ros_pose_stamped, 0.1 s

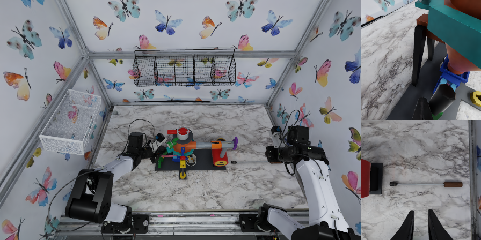R 247 -347 191, 48 0 -88, 1 -100 0, 22. L 319 138 108, 43 -75 -50, -86 -51 1, 0. Camera -114 60 881, 63 0 -77, -1 -100 0
right_pose: {position: {x: 0.2465, y: -0.3466, z: 0.1908}, orientation: {x: -0.969, y: -0.003, z: -0.246, w: 0.000}}
right_gripper: {position: 0.0221}
left_pose: {position: {x: 0.3193, y: 0.1381, z: 0.1079}, orientation: {x: 0.753, y: -0.428, z: 0.430, w: 0.254}}
left_gripper: {position: 0.0000}

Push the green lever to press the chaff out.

right_pose: {position: {x: 0.2463, y: -0.3464, z: 0.1907}, orientation: {x: -0.969, y: -0.003, z: -0.245, w: 0.001}}
left_pose: {position: {x: 0.3164, y: 0.1393, z: 0.1031}, orientation: {x: 0.755, y: -0.425, z: 0.431, w: 0.253}}
